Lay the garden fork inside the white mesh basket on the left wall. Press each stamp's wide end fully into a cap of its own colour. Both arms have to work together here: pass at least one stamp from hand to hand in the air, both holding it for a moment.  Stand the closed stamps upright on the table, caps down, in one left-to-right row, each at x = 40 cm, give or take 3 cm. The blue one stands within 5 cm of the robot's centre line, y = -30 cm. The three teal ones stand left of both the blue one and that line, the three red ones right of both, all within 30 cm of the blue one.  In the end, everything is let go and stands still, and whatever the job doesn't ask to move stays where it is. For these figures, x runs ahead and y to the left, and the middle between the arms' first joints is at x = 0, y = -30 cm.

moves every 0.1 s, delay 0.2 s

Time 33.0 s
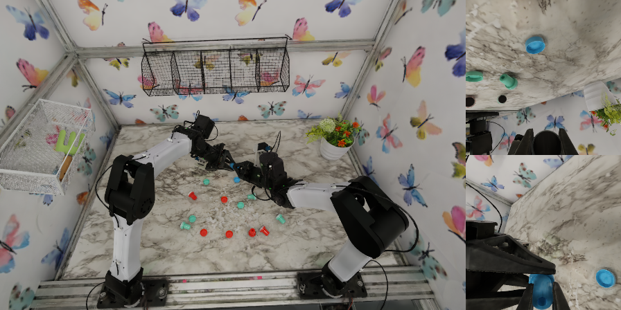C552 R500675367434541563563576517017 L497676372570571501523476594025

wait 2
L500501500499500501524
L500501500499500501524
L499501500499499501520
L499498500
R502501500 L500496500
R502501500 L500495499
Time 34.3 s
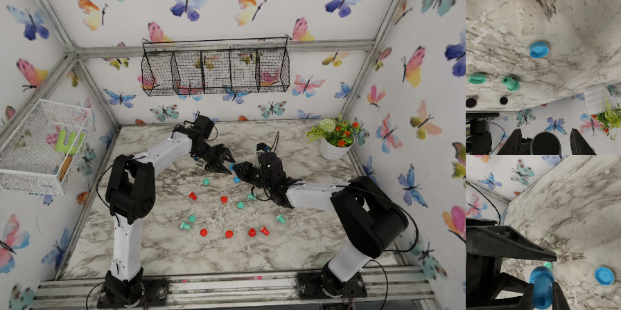C552 R500675366435544562565574516017 L495677372569573500523479595047

R507515498492491475490 L458499486506508511500
R506524496491490473490 L462505480507510514500
R506533495489490472490 L464510477506511516500
R508539494488491470490 L465513479506511517500
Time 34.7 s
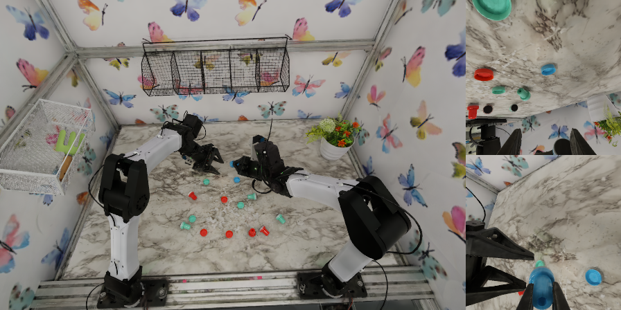C552 R500673369439555557575563520017 L483679371563578499527480594047

R508537493488491470490 L464513482506511518500
R506533492488490470490 L464512483507511518500
R506530491488490471490 L465511484507510518500
R508530491488490471490 L467509485507510518500
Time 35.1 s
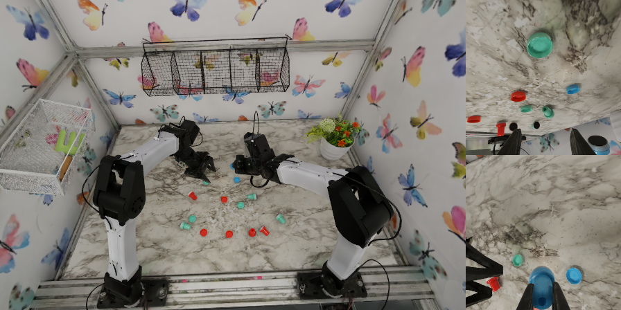C552 R501679371451572549587544523017 L475684365549587496539483590047

R510531490488490470490 L468508486507510518500
R512530490488490470490 L471508487506511518500
R513529489488490470490 L473508487506511518500
R514526488489492474490 L474507489506511519500
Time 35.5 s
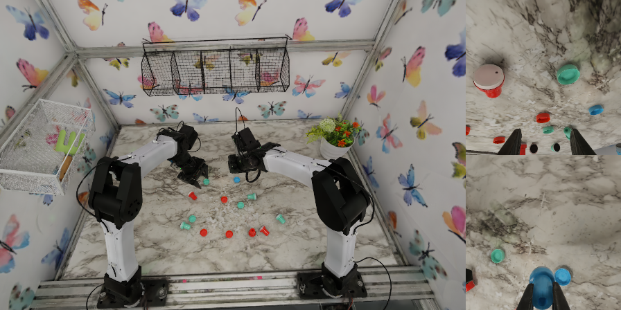C552 R500684374466584541593524528017 L467689361533594496549487586047

R515523488490493478490 L477505489506510518500
R515519487492495483490 L482501492505508514500
R513514488493497488490 L484499494505507512500
R511510488495498492490 L485499495505507511500
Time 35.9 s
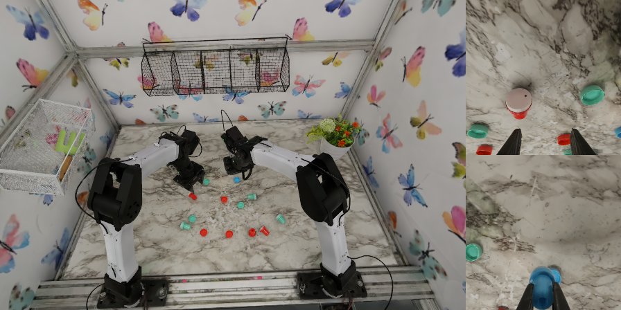C552 R500688374479591535594508534017 L461692359519598496557493582047

R508507489495498494490 L485500494504507511500
R507506490496498495490 L488498495504506509500
R506506490496498495490 L489498496504505508500
R505505492497499496490 L488498496503505507500
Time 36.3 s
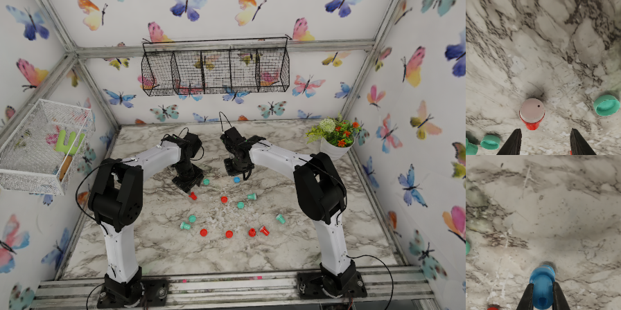C552 R502690373485593533594503535017 L458694357507600497562498579047

R503504494498499497490 L489498496503505506500
R502503497 L491496497503504504500
R502502499 L493496498503503503500
R501502500 L495494498503503502500
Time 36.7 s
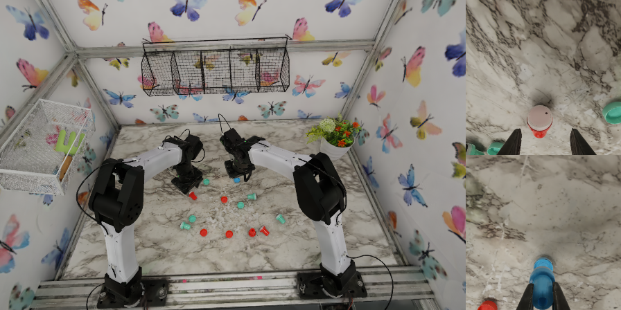C552 R504691371488595530593500536017 L456696357501600497564501577047

L496493498503503501500
L496494498503503501500
L496494498503503501500
L497494499502502501500
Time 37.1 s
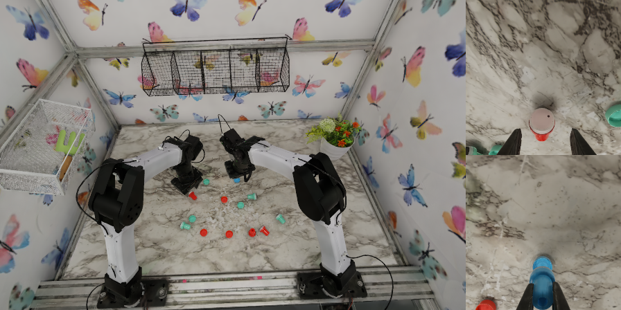C552 R504691371489595530593500537017 L455696357500600498564501577047

L498496500
hold
hold
hold
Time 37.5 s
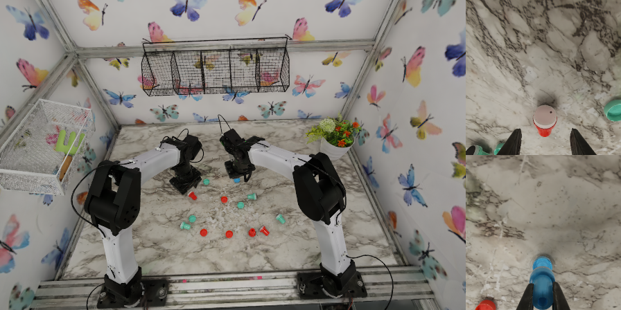C552 R504691371489595530593500537017 L454694356500600500566500575047

R500505500 L500508498
R500509500 L500516498
R501513500 L500522498
R501516499 L501524501
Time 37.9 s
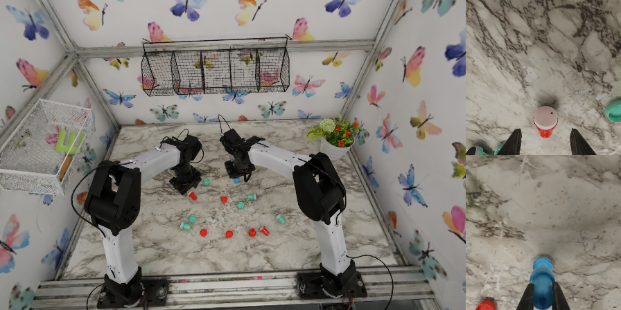C552 R504691371488595530593500537017 L454695356499600500566500575047

R501512499 L502520503
R500508500 L502515503
R499504501 L502513502
R500503501 L501513501
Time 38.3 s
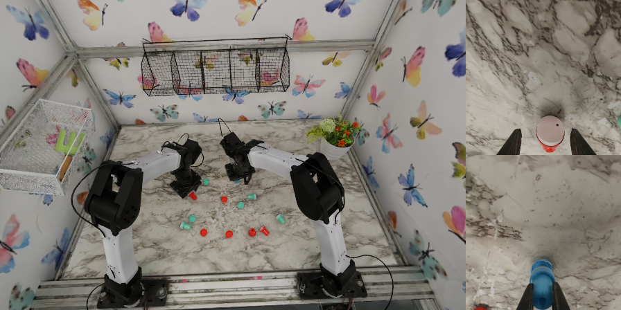C552 R504695371489595529593499537017 L454699355500600501566499575047

R500503500 L500513499
R501504500 L499513498497499501500
R501504499 L499513498497499501500
R501505499 L499514498497499501500
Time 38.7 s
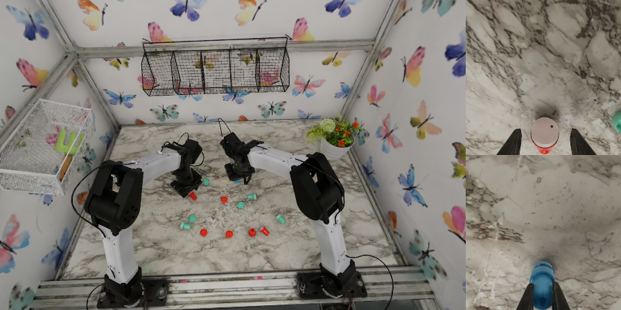C552 R504695371488595530593500537017 L455699356500600503566498575047

R501504499 L499512498497499501460
R501503500 L500507499498499501460
L500502500500499500472
R500502500 L500502500500499500475
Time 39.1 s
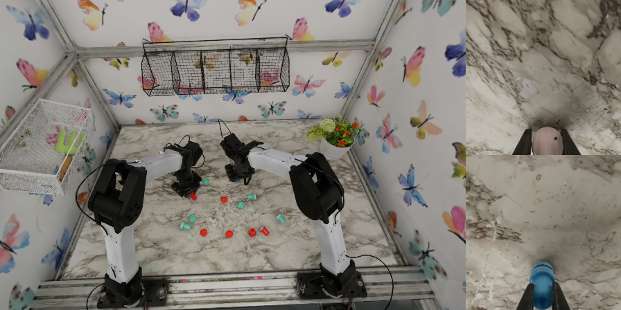C552 R504696371489595530593500537017 L454702356499600500566500575027

R501504500 L500495500500499500475
R501507500 L500488500500499500475
R501509500 L501480500499498497490
R500510500 L502473499497496494490
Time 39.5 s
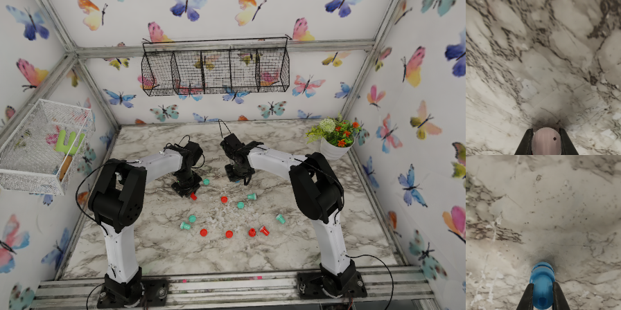C552 R504697371488595530593500537017 L454702356499600500566500575025

R501510500 L506468499495493487490
R501510500 L508465498493490481490
R501508499 L509463496491488477490
R502509498 L512461494491487475490
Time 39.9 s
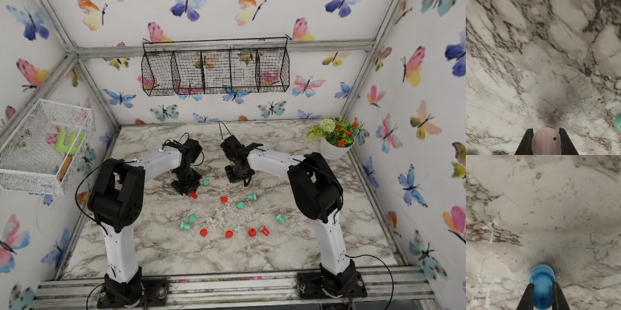C552 R504698371488594531593500537017 L455699356504600497564500577026

R502500497 L517459493491487473490
R503492497 L520457492492487472490
R502482497 L521456493492487472490
R501473497 L521455494492487472490
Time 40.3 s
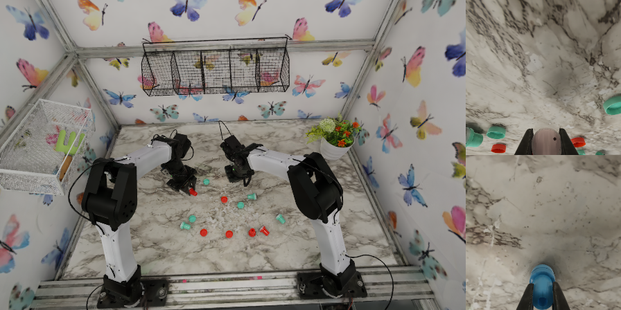C552 R503699372488594532593500537017 L456694355522597490554496584026

R494468499 L521455495492486471490
R488467501500499501490 L522455495492486471490
R482479501 L521456494493488474490
R480492499499498500490 L519458492494490478490
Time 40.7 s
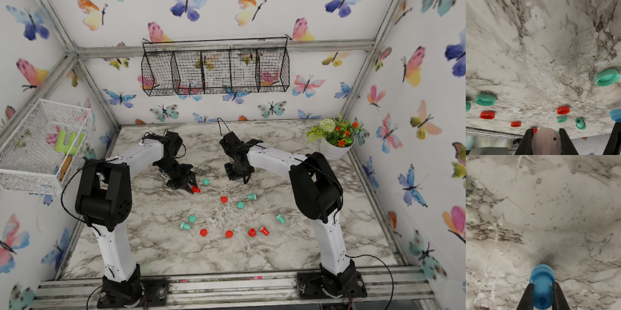C552 R504695372489595530593499537017 L460688353544589486542493591026

R482507497498497499490 L515466493496493484490
R486512497497497499490 L510472495498496488490
R491506499 L506477497499497492490
R491501502 L504480497500498493490
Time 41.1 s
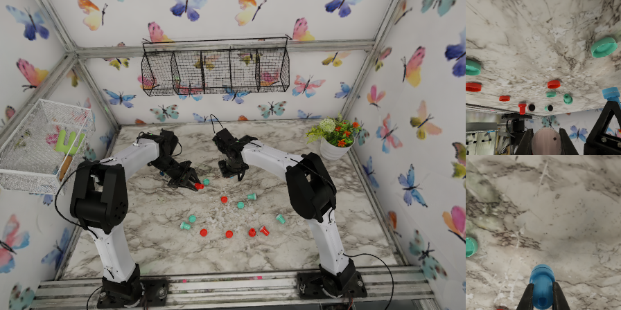C552 R497693372488595530592499540017 L465681353561578487531492595026

R491499502 L503481498500498494490
R491499502501499502490 L502481498500498494490
R491501502502499502490 L502483498500498495490
R492502501501499502490 L501488498501499497490
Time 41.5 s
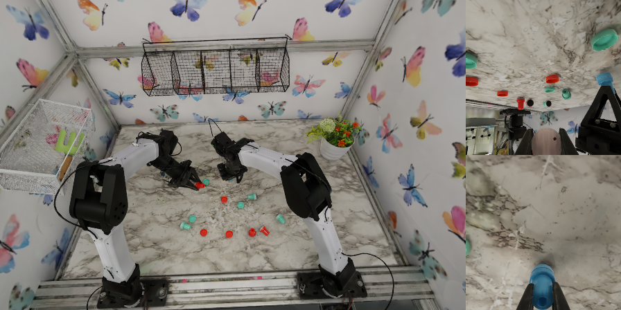C552 R497696372489595528592499540017 L466680352564576487530491595026

R493502501 L501493499
R495505500
R496508499
R496506498 L500502500
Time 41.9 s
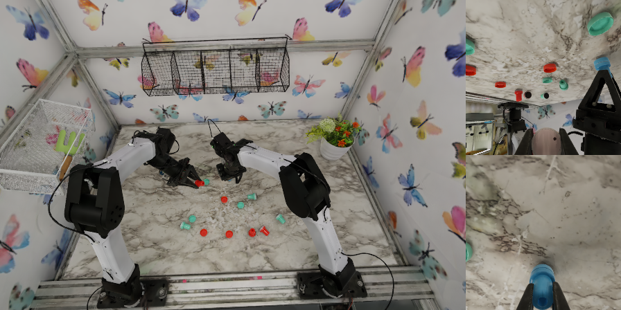C552 R496697373488595529591499541017 L466676352567573489528489595026

R497504498 L500502501
R496501498 L500502501
R497501498 L500502501
R497502497
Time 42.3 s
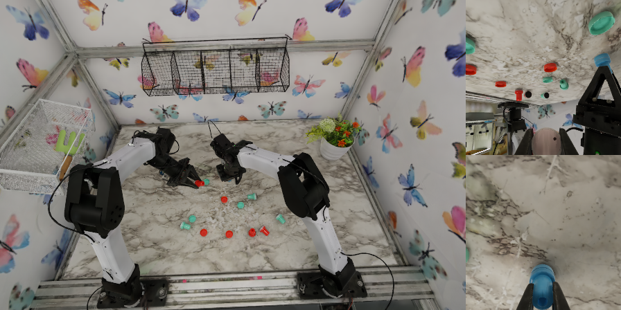C552 R495698373488595529591499540017 L466676352567573488528490595026

R497502497 L500502501
R497501497
R498501497
R498501498
R500501498
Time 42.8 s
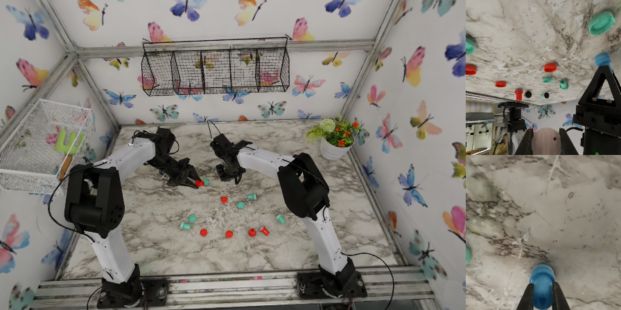C552 R495698373487595529591499541017 L466676352567573488528490595026

R500501498
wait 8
R500501499500499500527
R500500499500500500527
R500491500500500500521
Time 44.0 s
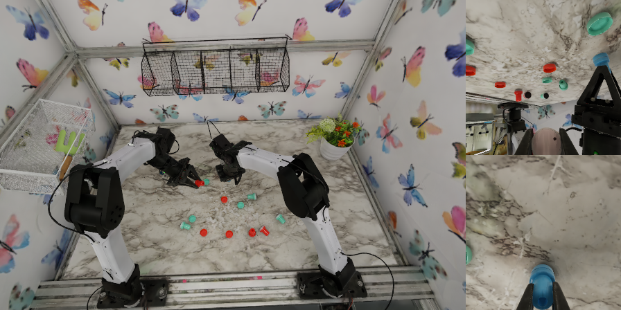C552 R495698372487595529591500541019 L466676352567573489528489595026

R499479503
R497464502502501502495
R493451501504501504495
R488445493505504510500
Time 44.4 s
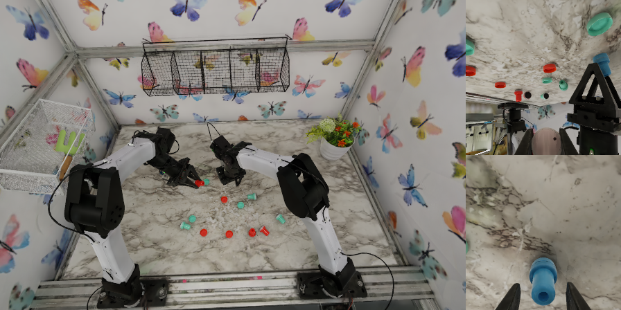C552 R496699370489596526591500542041 L466676352567574489528489595026

R485441486507508516500
R483441481508511522500
R480447480509513525500
R477455483509514527500
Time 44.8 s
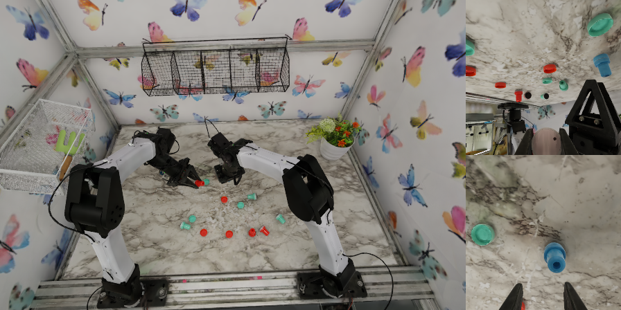C552 R493691365484595526592505539038 L466676352567574489528489595026

R475459486509514528500
R475459489510515529500
R475457491510515530500
R475454493511516531500
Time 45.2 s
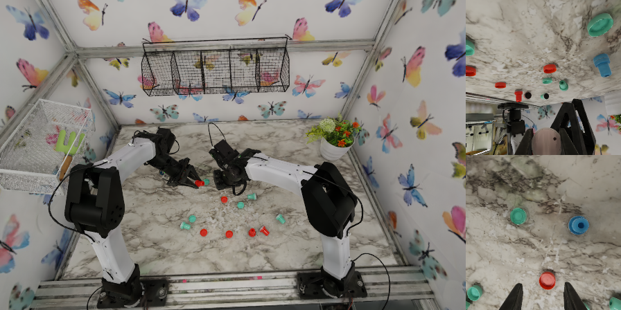C552 R490686354470591529593521529038 L466676352567574489528489595026

R475454495511516532500
R476454497511516532500
R478454499512516532500
R482457506511513525500
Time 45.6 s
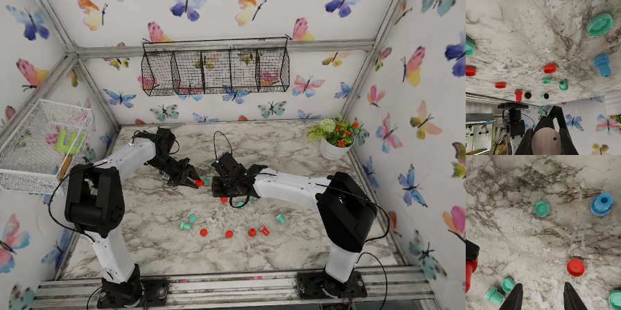C552 R485683346455582536590540518038 L466676352567574489528489595026

R484457508511514525500
R485456509511514525500
R489460507510512522500
R488460508510512523500
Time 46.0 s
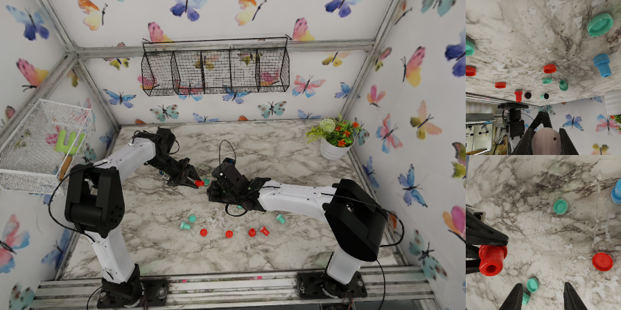C552 R480680342445572543582556511038 L466676352567574489528489595026

R487460512511513523500
R488462512511513523500
R488463514510511522500
R489465517509510520500
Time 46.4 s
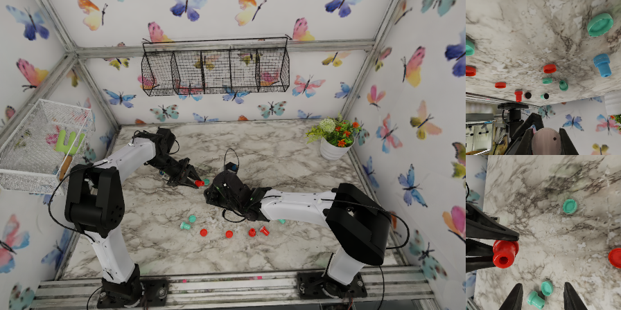C552 R477680340440564549575566505038 L466676352567574489528489595026

R491468518509509517500
R493473516508508513500
R496478513506506509500
R498481510505505507500
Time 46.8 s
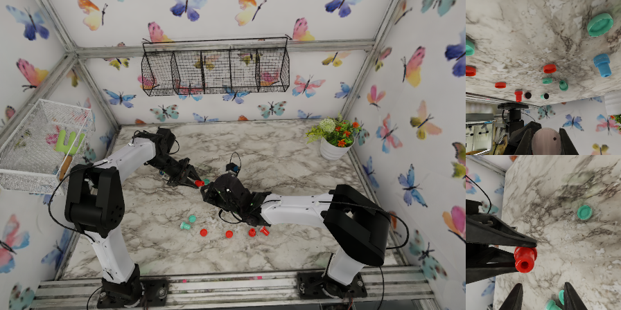C552 R474676342436554554566575503038 L466676352567574489528489595026

R499482509505504506500
R499482509505504506500
R499483509505504505500
R499484508504503505500
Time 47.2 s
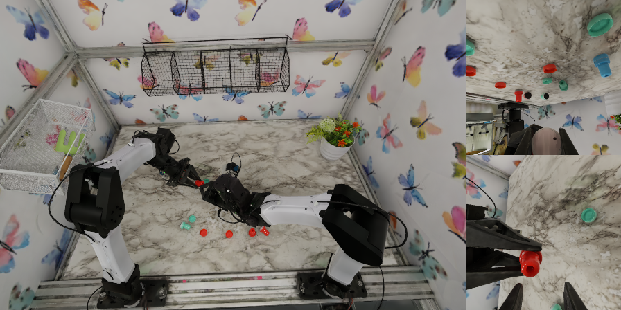C552 R473675343435551556564577503038 L466676352567574489528489595026

R499488506503502503500
R499490504502501502500
R500492503
R500493502
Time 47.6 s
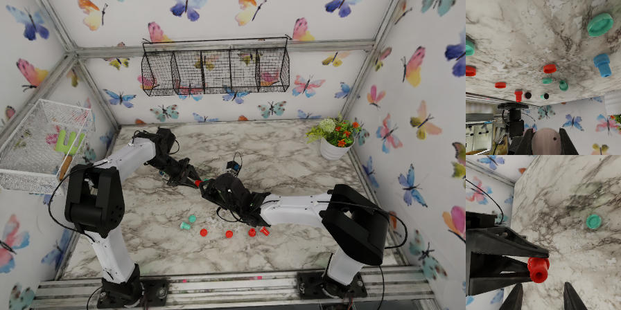C552 R473673344435548559561579503038 L466676352567574489528489595026

R499493502
R499494501
R499494501
R499494501
R499495501
R500496500
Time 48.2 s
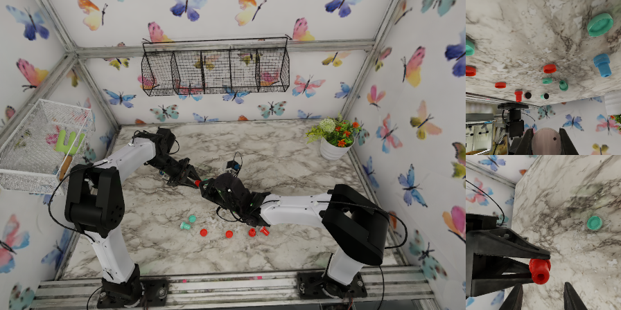C552 R472672344435547559561579504038 L466676352567574489528489595026

hold
hold
R500502499
R500503499
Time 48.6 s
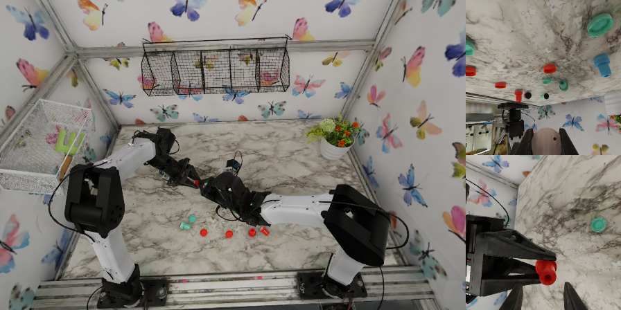C552 R472671345434546560560580504038 L466676352567574489528489595026

R500503499
R500503499
R500503499
R500502499
R497506502
R494510505500500500500
R490512509
R487515511
R490513509
R493509507
